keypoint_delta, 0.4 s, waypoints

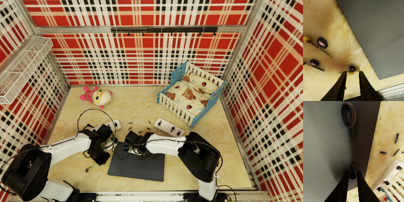R -21 858 350, 5 95 31, 11 -31 94, 18. L -266 862 305, -2 100 -3, 78 0 -62, 26. Camera 885, 0 77 64, 100 0 0

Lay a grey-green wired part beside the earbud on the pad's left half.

R500486501497503494498497510 L502513502505501503500500510
